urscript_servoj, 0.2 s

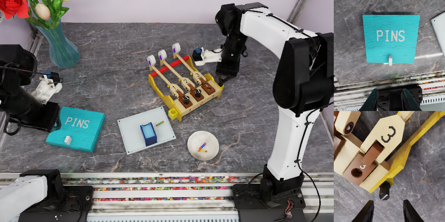R joints 14 116 98 -70 1 -63, 388 -210 97, 2 -1 -100, 97 -24 2, 41. L joints 0 58 57 -80 1 12, 162 301 165, 14 -3 -99, -20 -98 0, 32. Camera -120 2 709, 51 -2 -86, -1 -100 1
servoj([0.2414, 2.0324, 1.7143, -1.2198, 0.0117, -1.1004]) # right
rq_move(141) # right
servoj([0.0071, 1.0072, 0.9907, -1.4048, 0.0254, 0.2011]) # left
rq_move(166) # left

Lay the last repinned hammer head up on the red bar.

servoj([0.2448, 2.0420, 1.6456, -1.1513, 0.0044, -0.9530]) # right
rq_move(142) # right
